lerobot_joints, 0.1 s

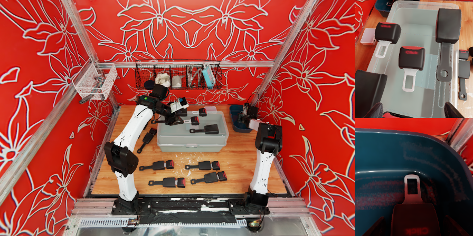R joints -13 137 94 4 3 -10, 604 -457 32, 75 -23 -62, -16 -97 17, 62. L joints -22 108 117 -66 36 49, 380 49 294, 19 -71 -68, -98 -19 -8, 69. Camera -129 66 887, 65 0 -76, 0 -100 0
{"right_j1.pos": -12.7, "right_j2.pos": 136.9, "right_j3.pos": 94.4, "right_j4.pos": 3.6, "right_j5.pos": 3.0, "right_j6.pos": -10.4, "right_grip.pos": 63, "left_j1.pos": -21.9, "left_j2.pos": 107.9, "left_j3.pos": 116.5, "left_j4.pos": -65.7, "left_j5.pos": 36.0, "left_j6.pos": 49.1, "left_grip.pos": 71}

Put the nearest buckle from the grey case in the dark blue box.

{"right_j1.pos": -12.7, "right_j2.pos": 134.2, "right_j3.pos": 92.5, "right_j4.pos": 2.5, "right_j5.pos": 3.0, "right_j6.pos": -10.4, "right_grip.pos": 70, "left_j1.pos": -14.9, "left_j2.pos": 108.9, "left_j3.pos": 117.9, "left_j4.pos": -72.0, "left_j5.pos": 42.8, "left_j6.pos": 58.8, "left_grip.pos": 72}
